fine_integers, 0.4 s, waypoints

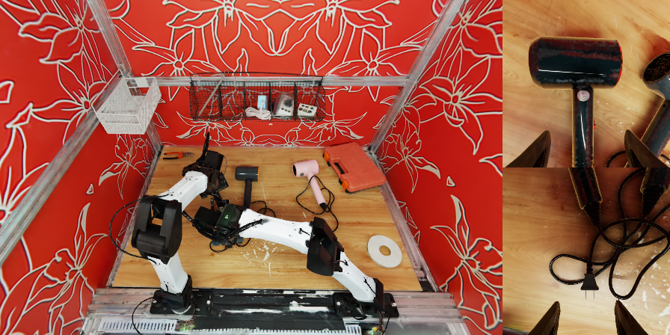R 195 163 100, 29 11 -95, 16 -98 -7, 50. L 406 236 104, 45 7 -89, 43 -89 15, 71. Camera -151 65 889, 65 1 -76, 1 -100 -1
19456,16273,9975,-30063,-2251,-4659,5006,40644,23609,10444,29273,7287,7255,7070

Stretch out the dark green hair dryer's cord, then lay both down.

18898,15669,9691,-30421,-2186,-4448,4960,40667,23292,10475,29340,7371,7008,6998
